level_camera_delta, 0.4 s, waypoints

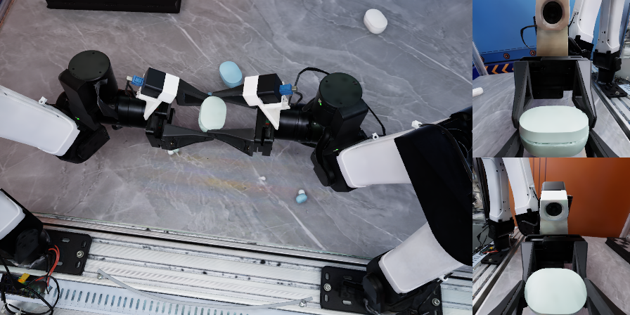R -26 533 323, -99 0 12, 11 -11 99, 59. L -45 553 327, 99 4 -12, -12 10 -99, 58. Camera 701, 0 91 42, 100 0 0

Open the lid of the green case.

R502497500499500501518 L499504498500500501489
